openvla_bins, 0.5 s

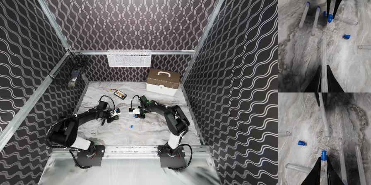R -24 212 906, -54 53 65, -5 -79 61, 14. L -192 228 899, 66 36 67, 23 75 -62, 13. Camera 891, 0 -63 -78

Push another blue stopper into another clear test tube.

124 135 140 126 124 123 0 127 139 142 128 132 132 0
